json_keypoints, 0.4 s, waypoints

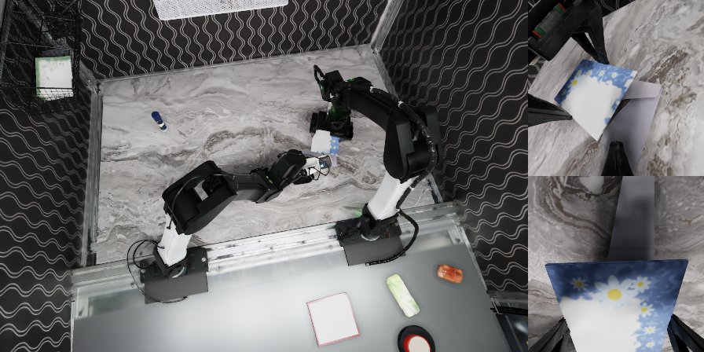R 326 -246 56, 3 4 -100, -35 -94 -5, 90. L 249 -172 57, 48 -73 -49, -84 -22 -50, 0. Camera -111 50 889, 37 -7 -93, -18 -98 0
{"right": {"points": [322.1, -250.3, 175.9, 345.1, -194.0, 58.7, 306.7, -297.4, 53.4]}, "left": {"points": [191.3, -84.3, 115.3, 240.4, -174.1, 51.8, 257.2, -169.8, 61.8]}}

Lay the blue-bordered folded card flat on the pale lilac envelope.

{"right": {"points": [333.6, -244.1, 178.7, 359.8, -189.3, 62.1, 334.7, -293.7, 56.9]}, "left": {"points": [191.4, -84.4, 115.5, 240.4, -174.1, 51.8, 257.2, -169.7, 61.8]}}
